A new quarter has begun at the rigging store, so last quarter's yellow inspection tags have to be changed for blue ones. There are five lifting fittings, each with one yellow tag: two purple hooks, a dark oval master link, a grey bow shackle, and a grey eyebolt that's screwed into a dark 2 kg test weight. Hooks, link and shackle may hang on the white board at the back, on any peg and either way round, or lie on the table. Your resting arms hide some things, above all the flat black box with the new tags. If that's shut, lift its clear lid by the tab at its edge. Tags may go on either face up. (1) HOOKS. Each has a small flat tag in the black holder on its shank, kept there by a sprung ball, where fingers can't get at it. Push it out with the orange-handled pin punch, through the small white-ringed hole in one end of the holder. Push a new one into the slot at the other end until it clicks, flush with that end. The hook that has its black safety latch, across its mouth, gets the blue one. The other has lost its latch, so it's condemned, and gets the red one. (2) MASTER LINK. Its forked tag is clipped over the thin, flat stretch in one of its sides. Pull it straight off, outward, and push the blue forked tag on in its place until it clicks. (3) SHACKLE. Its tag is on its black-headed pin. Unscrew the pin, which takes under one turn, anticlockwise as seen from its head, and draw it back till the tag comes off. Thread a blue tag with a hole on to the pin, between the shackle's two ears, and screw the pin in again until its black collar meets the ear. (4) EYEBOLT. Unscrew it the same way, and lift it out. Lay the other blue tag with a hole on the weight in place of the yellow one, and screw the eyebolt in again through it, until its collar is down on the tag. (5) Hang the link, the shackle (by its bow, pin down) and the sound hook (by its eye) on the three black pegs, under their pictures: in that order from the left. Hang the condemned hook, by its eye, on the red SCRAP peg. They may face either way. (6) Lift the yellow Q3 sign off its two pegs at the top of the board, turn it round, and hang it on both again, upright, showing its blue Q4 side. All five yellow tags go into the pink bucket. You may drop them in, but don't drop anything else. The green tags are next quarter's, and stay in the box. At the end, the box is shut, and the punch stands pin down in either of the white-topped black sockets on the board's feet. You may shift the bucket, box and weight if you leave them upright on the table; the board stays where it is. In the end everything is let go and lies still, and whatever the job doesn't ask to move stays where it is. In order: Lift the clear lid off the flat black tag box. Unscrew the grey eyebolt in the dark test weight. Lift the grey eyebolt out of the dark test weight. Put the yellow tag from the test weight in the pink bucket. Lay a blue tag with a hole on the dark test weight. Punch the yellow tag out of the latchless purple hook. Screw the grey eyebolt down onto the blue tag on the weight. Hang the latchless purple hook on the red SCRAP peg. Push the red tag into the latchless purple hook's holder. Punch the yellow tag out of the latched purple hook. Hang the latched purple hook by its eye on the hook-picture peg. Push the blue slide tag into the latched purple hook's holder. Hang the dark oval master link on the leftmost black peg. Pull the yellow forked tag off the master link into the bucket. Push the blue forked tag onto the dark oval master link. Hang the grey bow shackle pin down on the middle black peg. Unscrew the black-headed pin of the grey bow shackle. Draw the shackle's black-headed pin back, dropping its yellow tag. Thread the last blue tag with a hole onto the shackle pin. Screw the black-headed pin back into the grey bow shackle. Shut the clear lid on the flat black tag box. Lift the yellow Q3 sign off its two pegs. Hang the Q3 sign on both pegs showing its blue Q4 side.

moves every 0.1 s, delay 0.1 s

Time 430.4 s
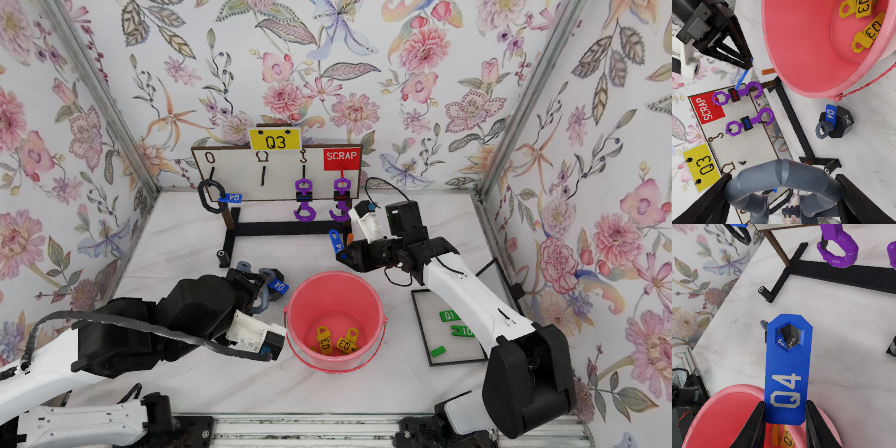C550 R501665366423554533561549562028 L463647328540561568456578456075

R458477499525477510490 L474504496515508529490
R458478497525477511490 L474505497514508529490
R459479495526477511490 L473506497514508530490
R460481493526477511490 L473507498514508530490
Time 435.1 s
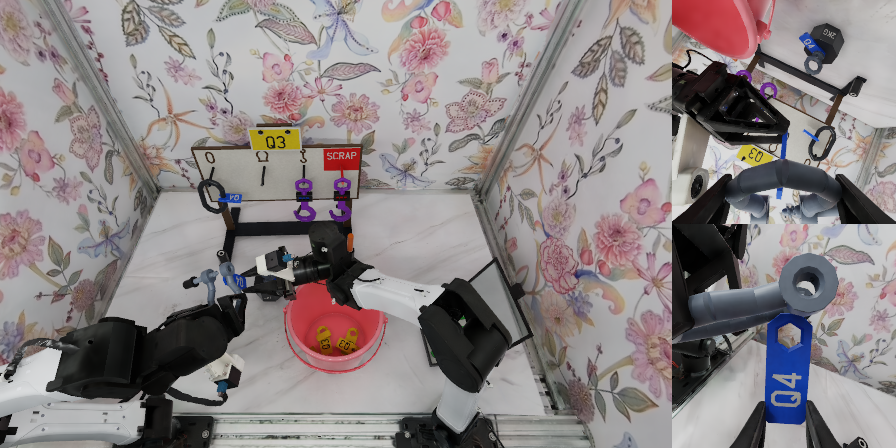C550 R453653339402506479479469592028 L450647325522555581411546493075

R497485498496501501490
R497487499497501500490
R498487500
R500490501497502500490
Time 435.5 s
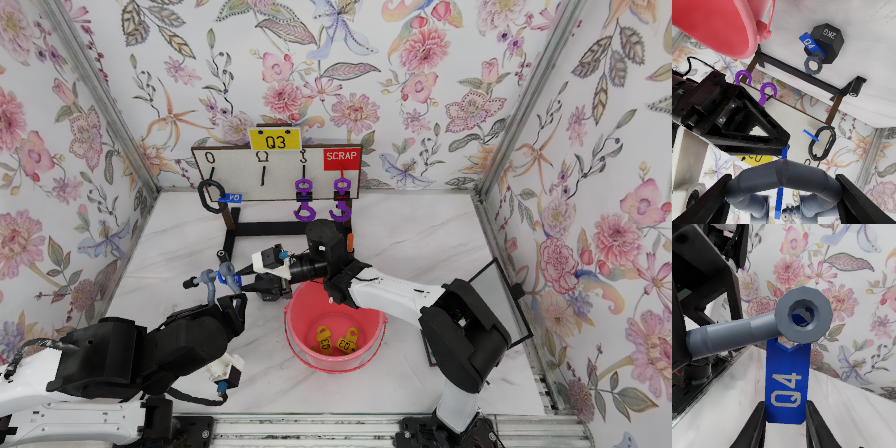C550 R452650339402504478478468592028 L450647325522555581411546493075

R501495501497502499490
R502497501496502499490
R502497501497502499490
R501497501497502499490
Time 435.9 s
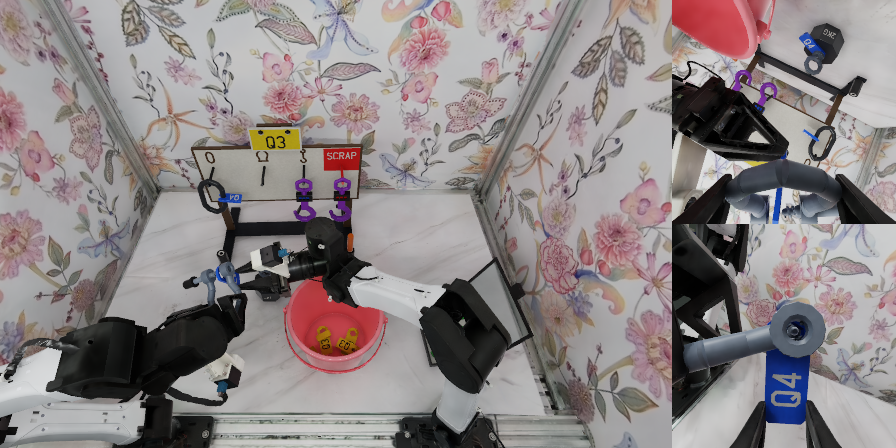C550 R452649338402504478478469593028 L450647325522555581411546493075

R502497501497502499490
R502498500498502499490
R502498500
R502497499
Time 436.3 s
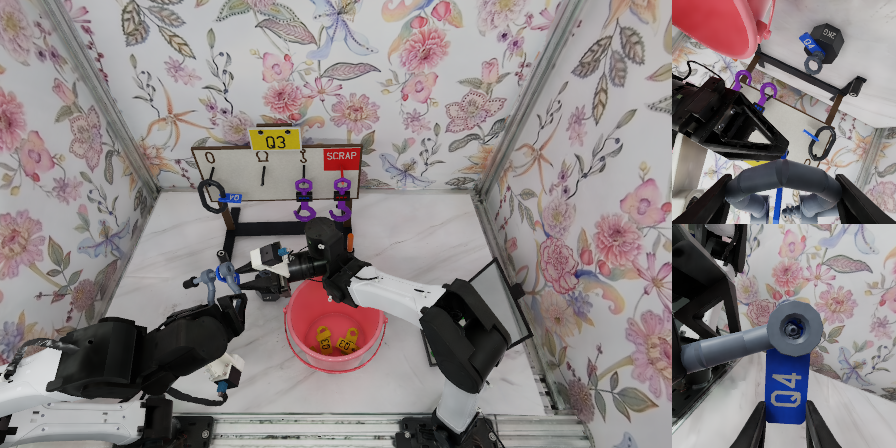C550 R452649339402505479478471593028 L450647325522555581411546493075

R502497499
R501497499
hold
hold
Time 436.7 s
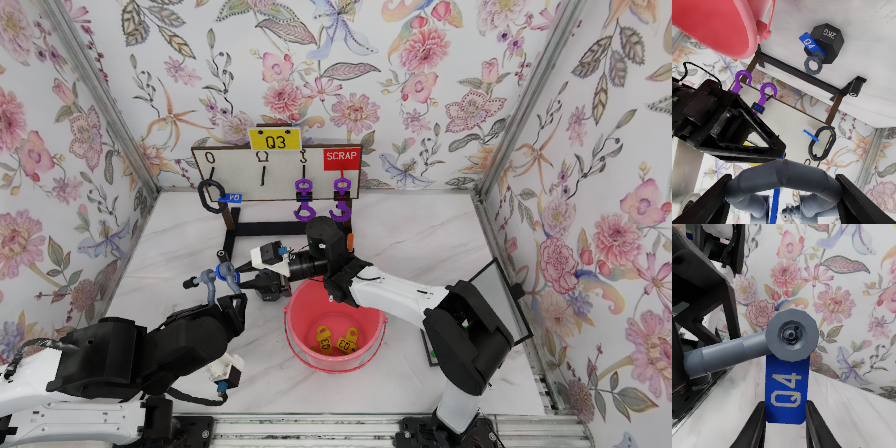C550 R452648339402505479479471593028 L450647325522555581411546493075

hold
R498502500
R496503500
R494503500
R492504501
R493504502
R495504504
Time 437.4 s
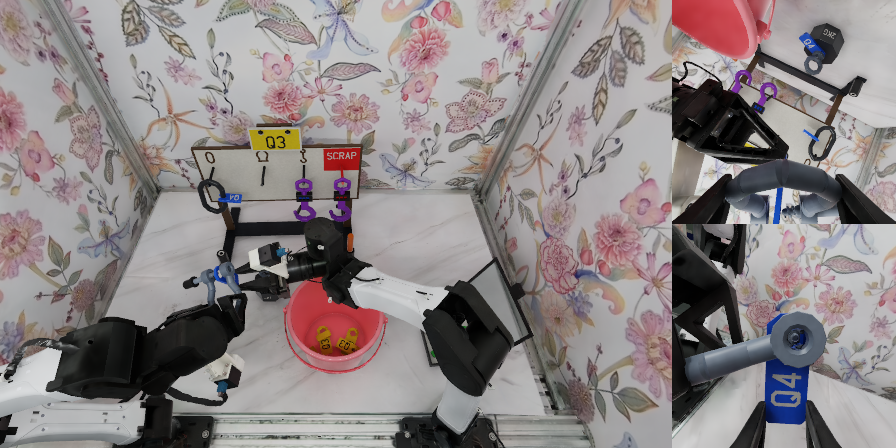C550 R451648337402505479479471593028 L450647325522555581411546493075

R496504505
R496503505
R496504505
R496503505
R496504504
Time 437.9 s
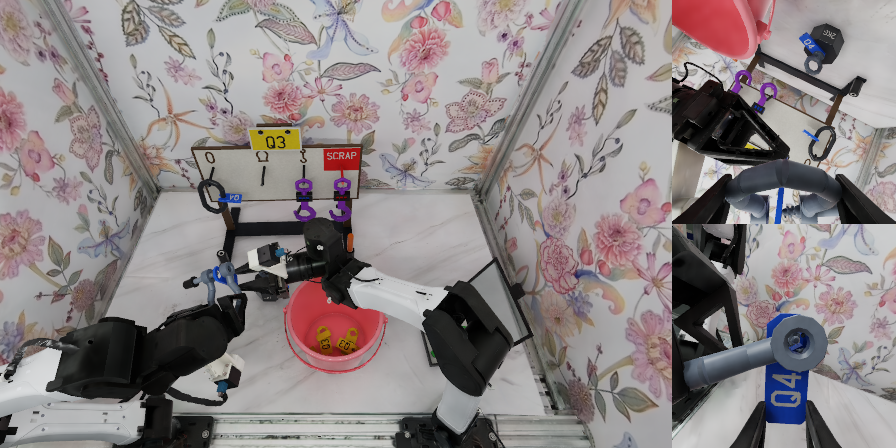C550 R451648338402505479479471593028 L450647325522555581411546493075

R497504503
R499502502
hold
hold
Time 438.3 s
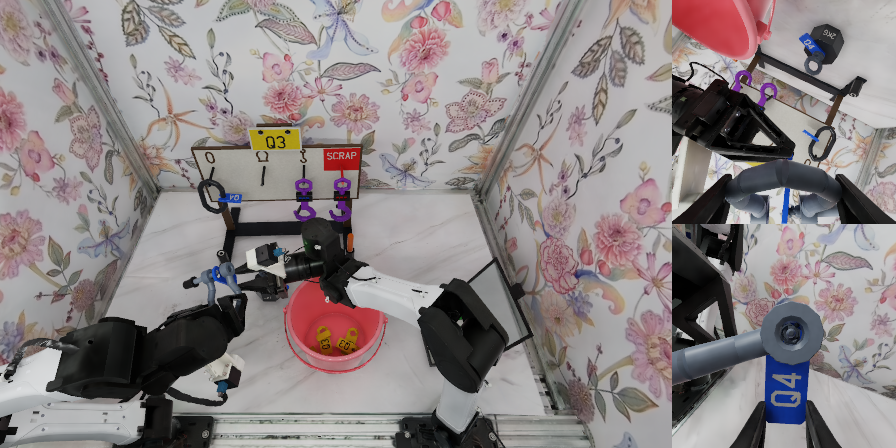C550 R450650338402505479479472594028 L451647325522555581411546493075

hold
hold
hold
hold
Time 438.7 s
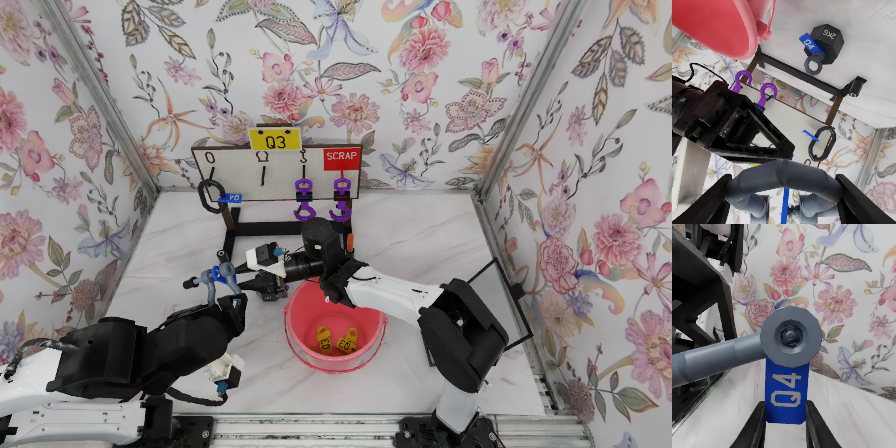C550 R450649339402505479479471593028 L451647325522555581411546493075

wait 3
R498501499
R497502499
R496503500
R495503499
R495502498
R497501498
R498500498
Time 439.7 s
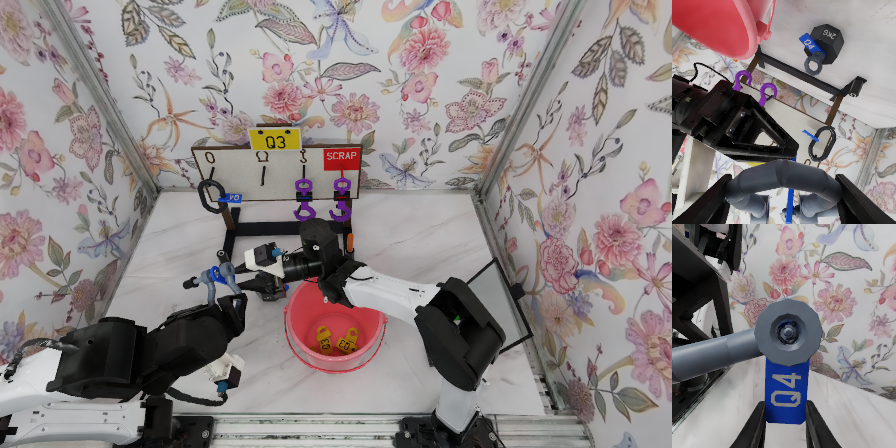C550 R449650339402505480479471593028 L451647325522555581411546493075

R498500498
R498500498
hold
hold
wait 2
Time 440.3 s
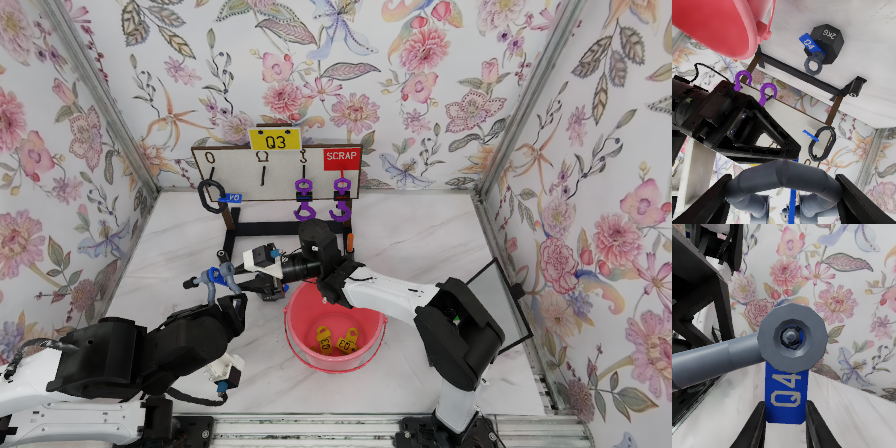C550 R449650338402505479479471593028 L451647325522555581411546493075

hold
R500499500
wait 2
R498502500
R496503500
R496503500
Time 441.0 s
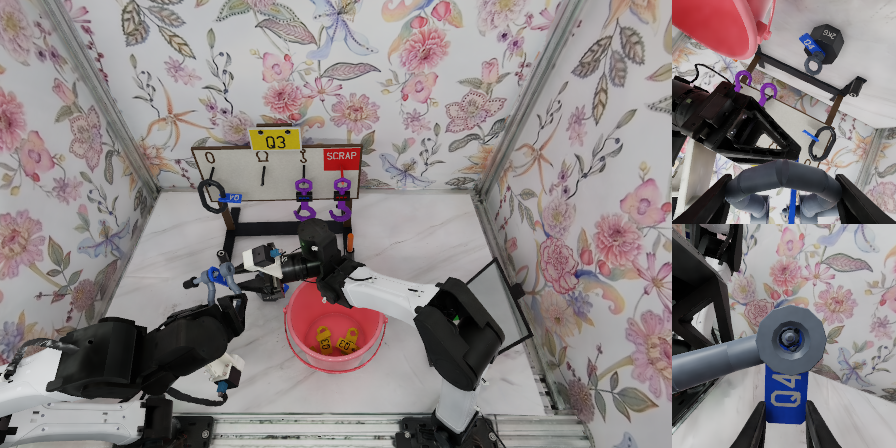C550 R448650338402505479479471593028 L451647325522555581411546493075

R497501500
hold
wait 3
R500501500500500500516
R500501500500500500516
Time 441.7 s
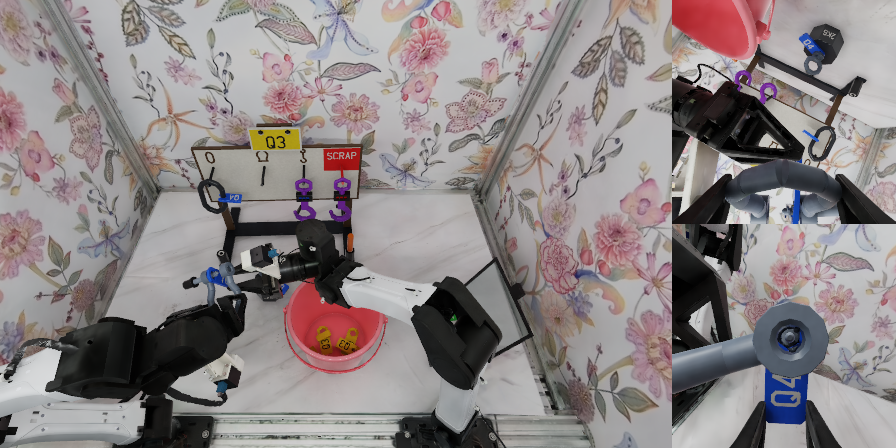C550 R448650338402505479479471593028 L450647325522555581411546493075

R500501500500500500515
hold
hold
hold
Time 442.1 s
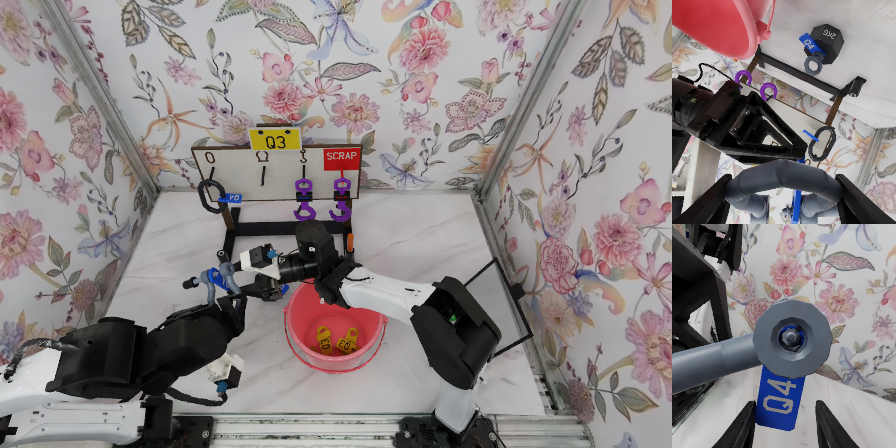C550 R447650338402505479479471593043 L450647325522555581412546493075

R505499502
R509498503
R517497504
R524495504
R535493505501501500500
R542489503
R542490506508501502500
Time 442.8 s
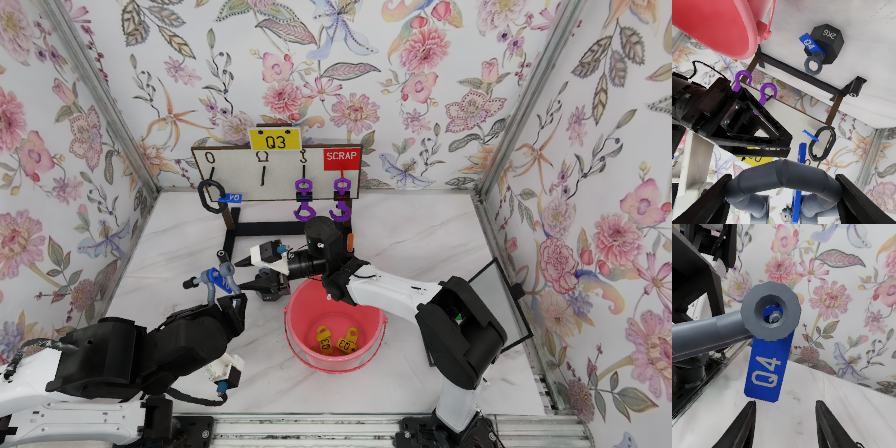C550 R454650342402504483482472594043 L450647325522555581412546493075

R539496510514502503500
R535506514519503503500 L502500503498498497490
R532509516523504504500 L503499507497496494490
R530505515526505505500 L507498514494492491490
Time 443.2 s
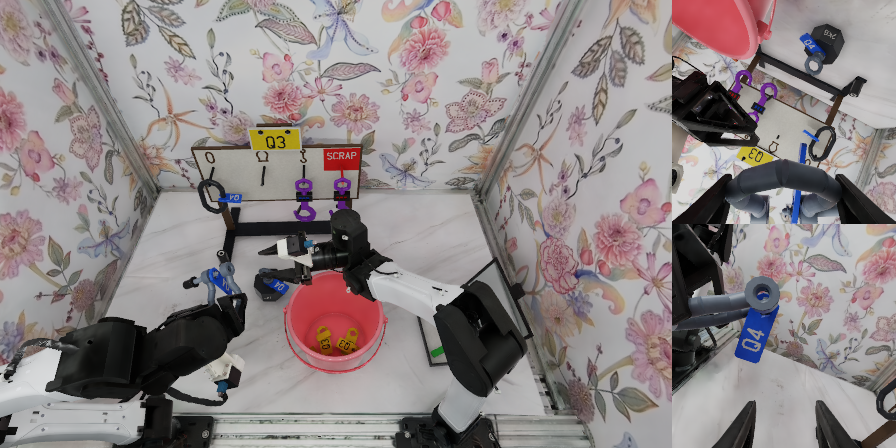C550 R465650349401504489488459591043 L450647326522555581412547492075

R529501513529505506500 L509495519491488488490
R528498511530506506500 L513493521487485487490
R527496509530507506500 L515489520485484487490
R526494507530507506500 L511488517483484486490
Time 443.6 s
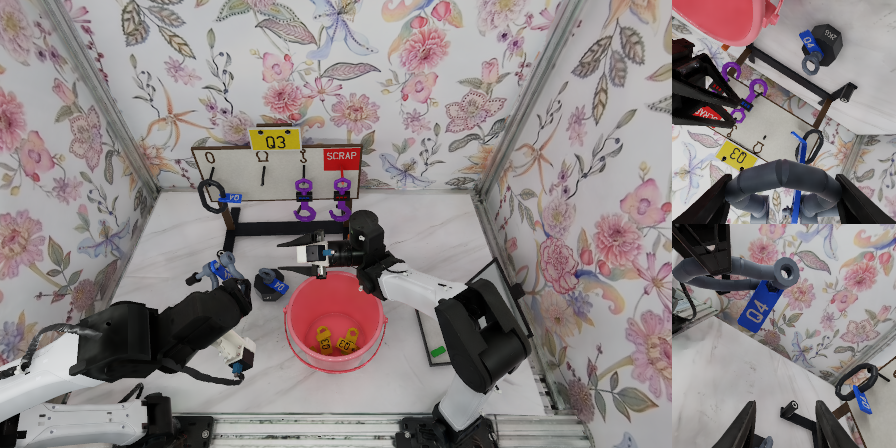C550 R472653355400502497497439579043 L453646333513561578419552473075

R524492506531508506500 L506491514482484487490
R523490506531509505500 L500492509482484487490
R522489504531510505500 L499493507481484487490
R520488502530511504500 L499496505481484486490
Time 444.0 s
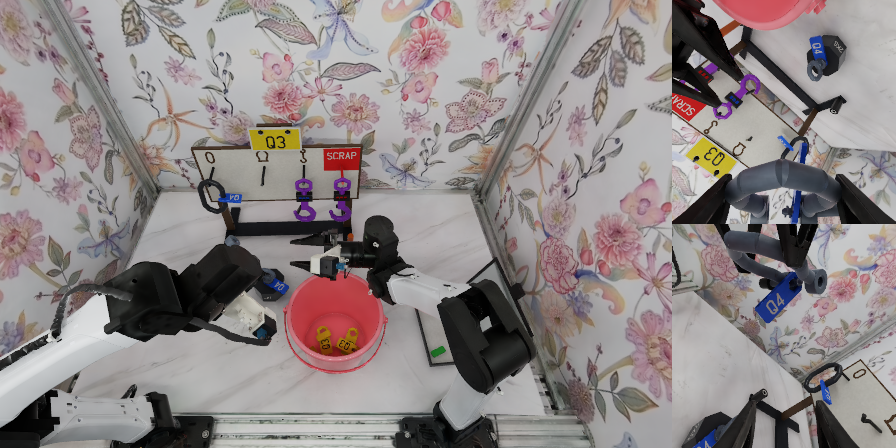C550 R478653358400497504505421561043 L456642339508571570432556452075

R519488501530512504500 L498496503481484485490
R516487499530513503500 L498496501482485484490
R514486498529514503500 L498495501483485483490
R512485496529515503500 L498495500484485481490
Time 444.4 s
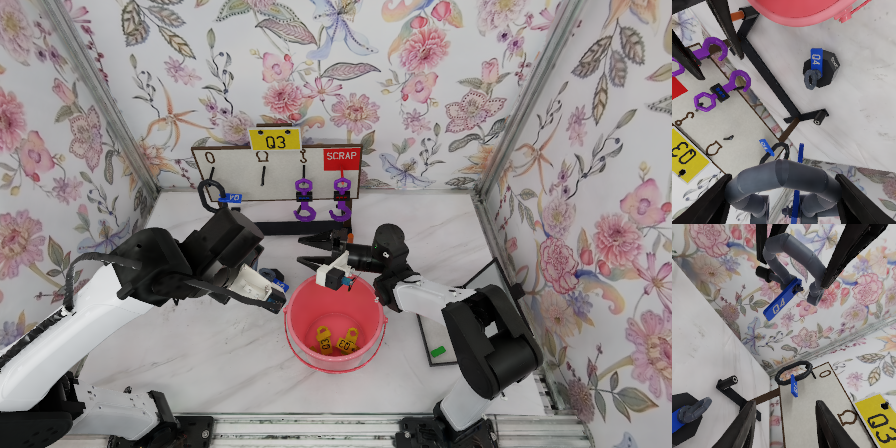C550 R482651358401492512512408538043 L456640343508579561450556434075

R511484494528515503500 L499494500485485480490
R508484492528516502500 L500494500487485479490
R505483489528516501500 L502492500489485479490
R502482487527517501500 L502492500490485478490
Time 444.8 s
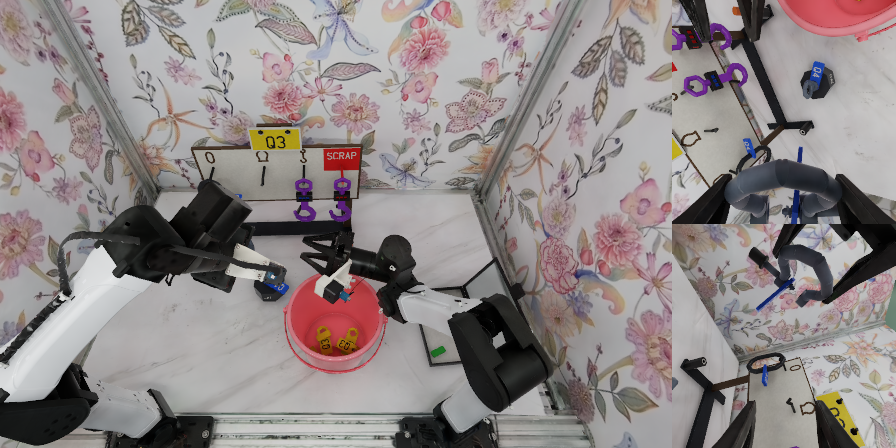C550 R483648356404485522518402512043 L455637345514582555473556422075

R501482487527518501500 L502490501492485477490
R498482485526519500500 L502489503494485476490
R497482485525521499500 L503486504496485475490
R494480483525522499500 L504481505500485474490
